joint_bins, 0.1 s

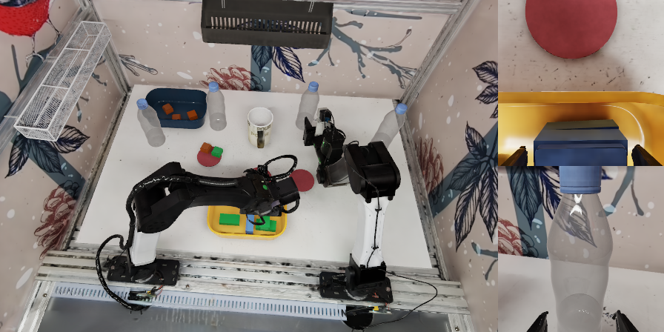R joints 12 125 53 70 0 0, 536 -191 113, 98 21 -6, 21 -98 0, 48. L joints -65 110 75 -43 -22 -64, 224 -23 51, 40 0 -91, 2 -100 0, 75. Camera -192 -7 946, 53 3 -85, 7 -100 1

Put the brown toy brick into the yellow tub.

128 128 128 128 128 128 138 128 127 130 125 128 128 214
